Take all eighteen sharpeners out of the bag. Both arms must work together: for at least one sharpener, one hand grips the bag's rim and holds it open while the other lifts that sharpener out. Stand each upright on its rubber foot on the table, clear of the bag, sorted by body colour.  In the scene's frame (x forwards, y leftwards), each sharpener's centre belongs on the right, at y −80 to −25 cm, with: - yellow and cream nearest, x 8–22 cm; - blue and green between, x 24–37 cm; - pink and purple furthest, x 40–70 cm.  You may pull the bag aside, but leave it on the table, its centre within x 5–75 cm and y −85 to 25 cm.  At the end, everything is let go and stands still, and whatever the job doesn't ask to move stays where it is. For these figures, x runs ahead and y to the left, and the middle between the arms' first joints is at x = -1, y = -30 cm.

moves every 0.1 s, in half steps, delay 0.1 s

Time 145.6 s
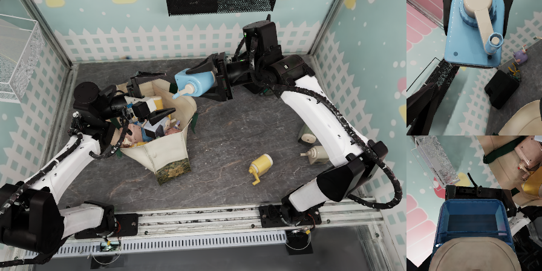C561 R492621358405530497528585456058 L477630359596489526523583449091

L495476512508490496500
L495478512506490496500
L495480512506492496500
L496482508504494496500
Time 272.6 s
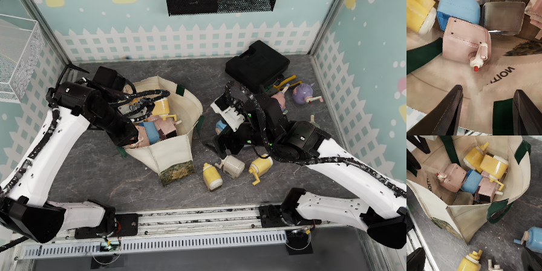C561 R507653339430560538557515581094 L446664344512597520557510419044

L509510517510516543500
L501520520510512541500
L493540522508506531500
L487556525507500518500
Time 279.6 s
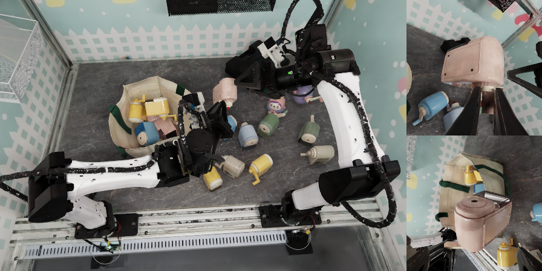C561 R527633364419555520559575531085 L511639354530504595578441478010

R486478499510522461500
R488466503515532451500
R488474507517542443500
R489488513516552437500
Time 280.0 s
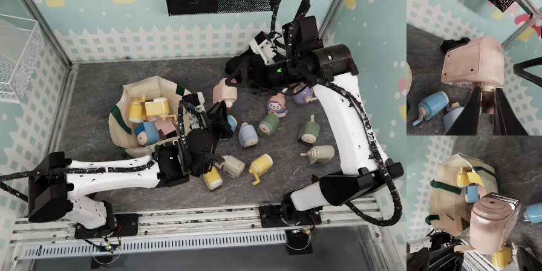C561 R521628362430566528571561534085 L511639354530504595578441478010

R503504518514558437500
R519512521513560439500
R532530536515556447500
R533542546517550455500
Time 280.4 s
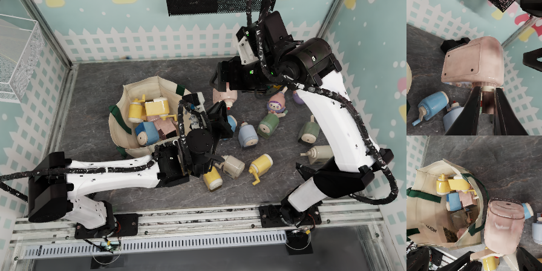C561 R514626360455578544589537526085 L511639354530504595578441478010

R524564563514536469500
R510580575509526480500
R498568572509516490500
R492538564510512499500
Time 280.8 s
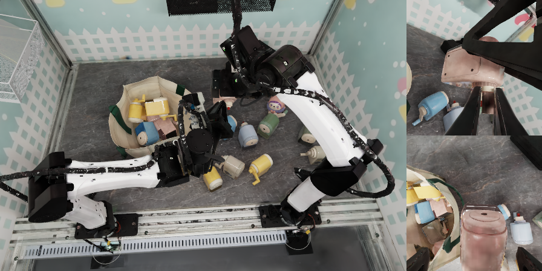C561 R515639366476583550597520514085 L511639354530504595578441478010

R495508550512508503460
R498502536510506503460
R503504526506506498460
R497500520506504500460 L504504498
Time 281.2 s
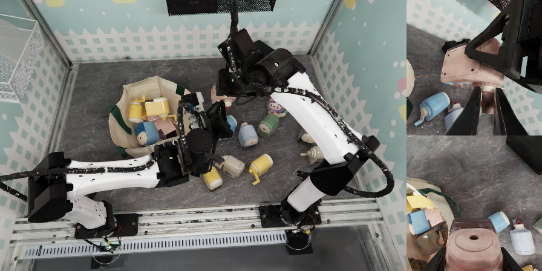C561 R515642371477582553597520512050 L511639354529504596578442479010

R497498520506502500460 L504502498
R497498520506504500460 L504502498
R497498518506502500490 L504502498
R497498518506502500490 L504502498
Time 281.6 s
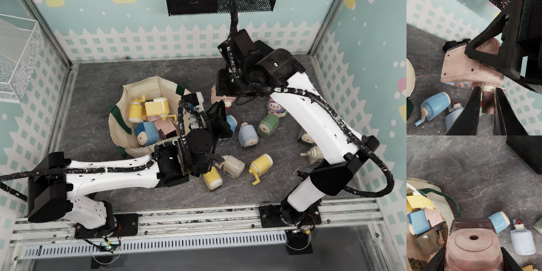C561 R515642371477582553597520512049 L510639354529504596579442479010

R497498518506502500490 L504502498
R497496516506502500490 L506500496
R499496514506502500490 L506498496
R499494512 L508498494
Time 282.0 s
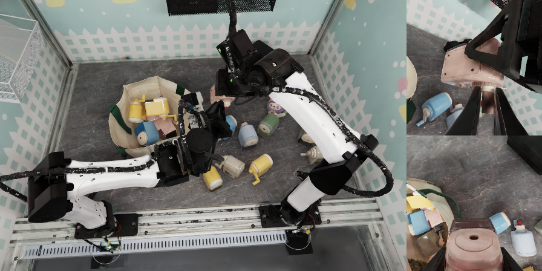C561 R515643371477582553597520512049 L510640355528505596579442480010

R501494512 L508498494
R501494510 L508496494
R501494510 L508496494
R501494510 L508498494
R501494510 L508496494
R501494510 L508496494
R501494510 L508496494
R501494510 L508496494
R501494510 L508496494
R501494510 L508496494
R501494510 L508496494500504498522
R501494510 L508496494500504498522
R502496508 L506498494500504500517
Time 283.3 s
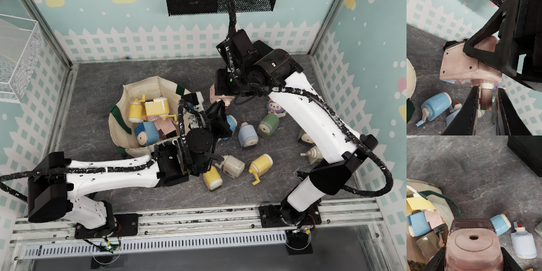C561 R514642374477580556597520512049 L512640354531504595578442477022

R505504482494500500490 L487502511498494502500
R506508470490496497490 L479502517498488502500
R506508470488496497490 L481502515498488502500
R508508472488496497490 L474502491500490502500
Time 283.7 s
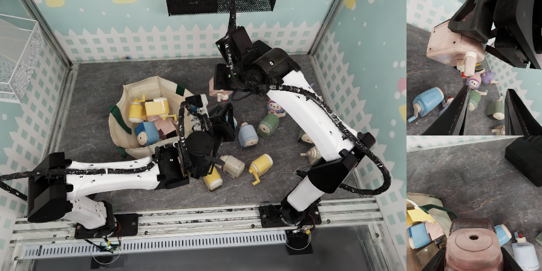C561 R514641377478578559598519510049 L514639352536504593576441474030

R507506476490498499490 L470500468500492502500
R503498482494498502490 L462500434500494502500
R501494488 L459508408500494504500
R498490494 L440512423497502516500
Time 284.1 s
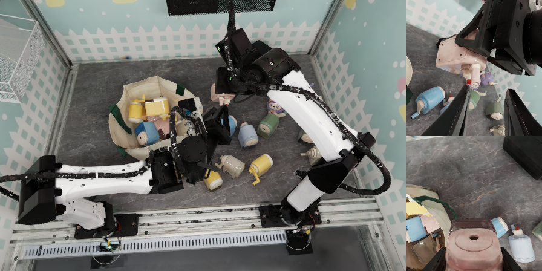C561 R515643374480581555598518510049 L510636346534502594575439474030

R498488496 L417508451496506528500
R517504519496494496490 L384512498494514542500
R534522542489488487490 L371522523491524554500
R546562575481486479490 L364556528484536567511
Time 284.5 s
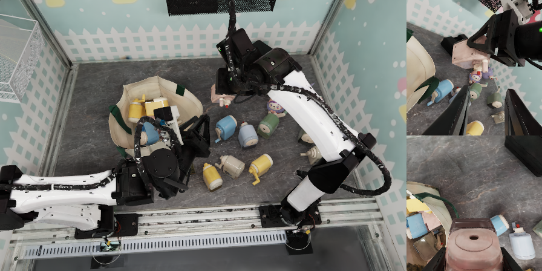C561 R516643374478582553598519511049 L494630339538504593575441472030

R546606601474486470490 L375588515476548577511
R542646605468484468490 L384606490465556580524
R541654598468482470490 L389604472456562576519
R551644591471484476490 L390586456449562561528
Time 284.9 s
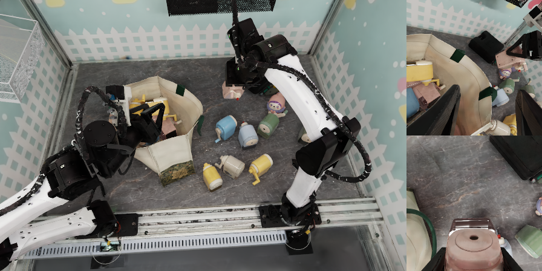C561 R525656388488590542599509511049 L464631346542520589586459469054

R557636587475484481490 L393580446443562549519
R567638584475486485490 L405576439447556523528
R574642578475484487490 L415566439452550497518
R578630570476482491490 L471548444467546484510
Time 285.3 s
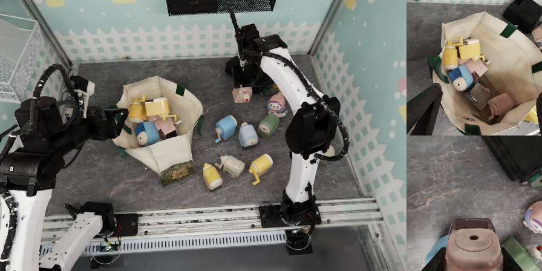C561 R537677401496596529599500513049 L436637346537549579593472474090

R579618562478480493490 L529524452483548479500
R555578547490476497490 L562506459499546484500
R532546534500472502490 L542496472503528490500
R507538514504476504490 L525496485502518494500
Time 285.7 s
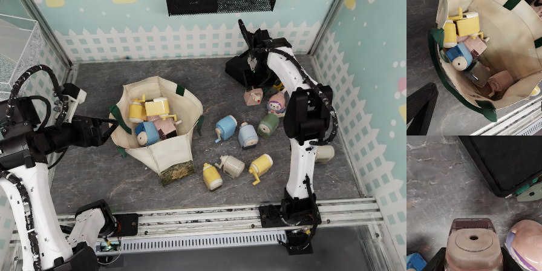C561 R550691410498598521598498518049 L433642341550555567586463466094

R496548502500480504490 L516500493500512494500
R494546492496486502490 L510500499500508496500
R496524496498492502490 L504500502
R496512500500494502490
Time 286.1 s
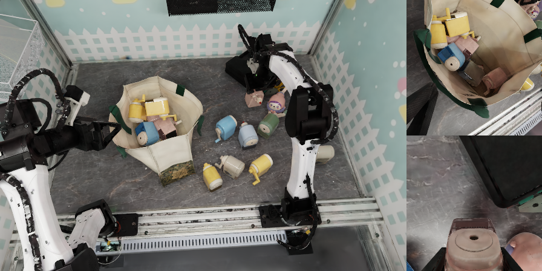C561 R550696411495598521597499525049 L436641339555553565583463460094

R498510496
R500512492
R501512490
R501510490
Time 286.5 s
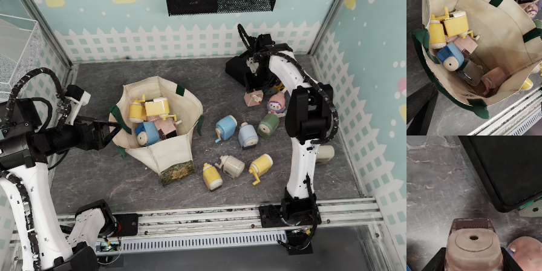C561 R550696412494597523597499526049 L436642340556553564583462459094

R498508492
R500504496
hold
hold
